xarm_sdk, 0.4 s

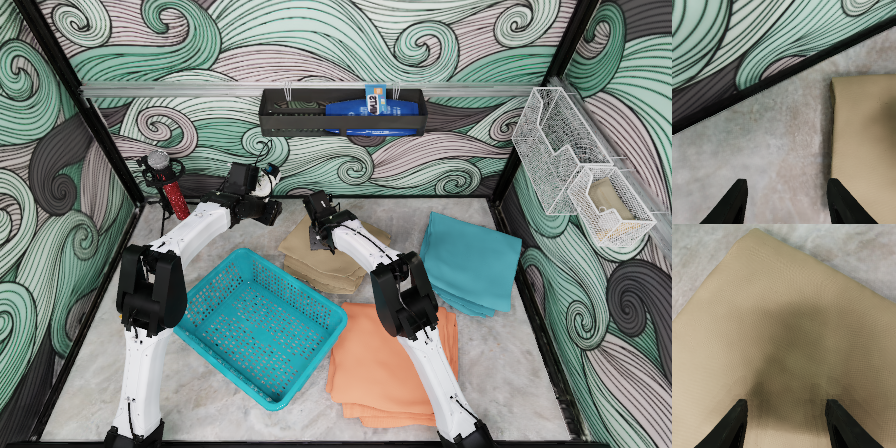R 547 -37 43, 55 4 -83, 7 -100 0, 57. L 596 124 124, 66 -23 -71, -43 -89 -11, 56. Camera -125 -63 890, 65 0 -76, 0 -100 0
right.set_servo_cartesian([547.4, -37.4, 42.8, -180.0, -33.6, 4.3])
right.set_gripper_position(516)
left.set_servo_cartesian([595.7, 124.3, 124.2, -171.2, -43.8, -32.0])
left.set_gripper_position(509)

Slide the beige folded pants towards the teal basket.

right.set_servo_cartesian([524.7, 5.9, 32.8, -179.9, -31.6, 3.5])
right.set_gripper_position(504)
left.set_servo_cartesian([598.6, 119.6, 104.6, -170.8, -42.3, -32.7])
left.set_gripper_position(502)
